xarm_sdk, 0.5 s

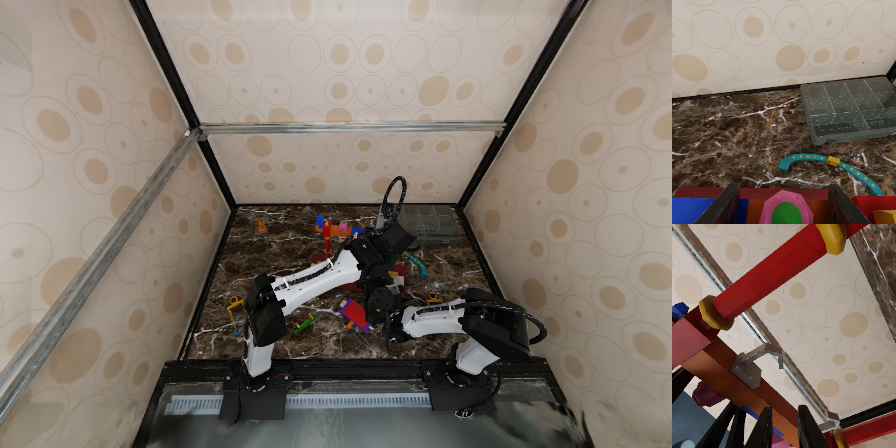R 288 -60 229, 100 -10 2, 7 56 -82, 15. L 348 -82 302, 88 -16 -46, -18 -98 0, 55. Camera -126 71 897, 65 -2 -76, -2 -100 0
right.set_servo_cartesian([287.5, -60.4, 229.2, -88.6, 34.5, -94.8])
right.set_gripper_position(137)
left.set_servo_cartesian([347.5, -81.6, 302.1, -179.4, -62.8, -10.9])
left.set_gripper_position(514)

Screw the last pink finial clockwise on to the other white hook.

right.set_servo_cartesian([281.2, -65.5, 226.8, -89.0, 31.9, -95.8])
right.set_gripper_position(131)
left.set_servo_cartesian([347.5, -81.6, 302.1, -179.6, -62.9, -10.6])
left.set_gripper_position(525)
